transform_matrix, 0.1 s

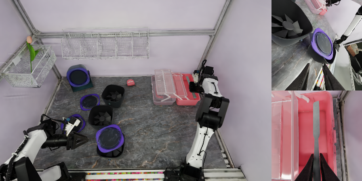R 520 -459 93, 49 4 -87, -5 -100 -8, 13. L 167 207 124, 21 -85 -48, -59 -50 64, 29. Camera -121 -59 855, 64 -1 -77, -2 -100 -1
right matrix: 0.868 -0.047 0.494 0.520 -0.079 -0.996 0.044 -0.459 0.490 -0.077 -0.868 0.093; gripper: 0.013
left matrix: 0.782 -0.588 0.206 0.167 -0.150 -0.499 -0.854 0.207 0.605 0.637 -0.478 0.124; gripper: 0.029

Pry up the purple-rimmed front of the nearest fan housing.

right matrix: 0.830 -0.060 0.554 0.537 -0.080 -0.997 0.012 -0.462 0.552 -0.055 -0.832 0.107; gripper: 0.000
left matrix: 0.782 -0.588 0.206 0.167 -0.150 -0.498 -0.854 0.207 0.605 0.637 -0.478 0.124
